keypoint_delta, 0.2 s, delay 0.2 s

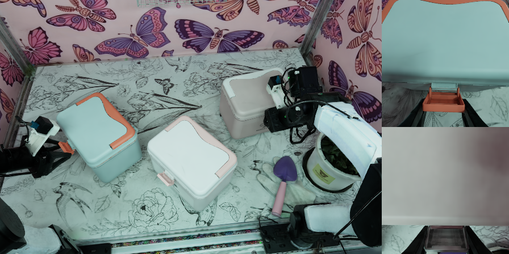R 248 660 466, -14 87 46, 96 0 30, 43. L -356 656 359, 58 62 53, 68 -1 -73, 43. Camera 782, 0 83 56, 100 0 0

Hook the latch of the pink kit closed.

R443499524513498507489498498 L511463496450557445476559434
